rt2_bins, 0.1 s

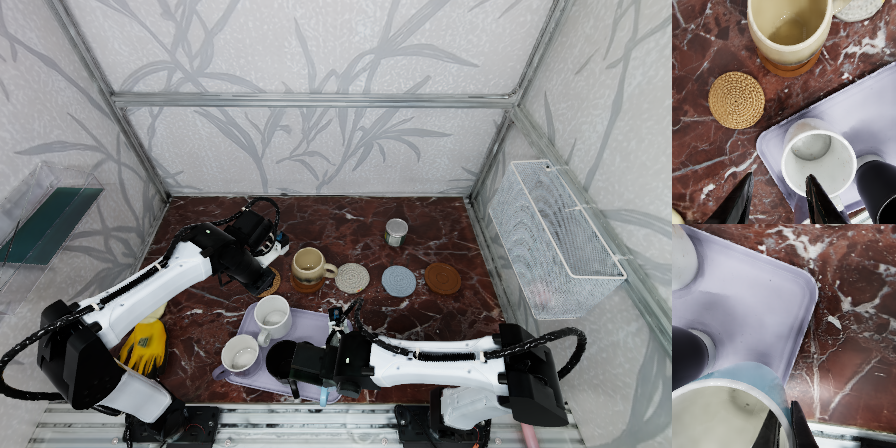R 110 -80 118, 41 3 -91, 16 -99 4, 9. L 281 115 175, 25 -16 -95, -65 -76 -5, 39. Camera -124 -62 877, 64 0 -77, 0 -100 0

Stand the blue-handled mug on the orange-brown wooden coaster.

0 128 128 128 128 128 128 255 128 128 128 128 128 128 144
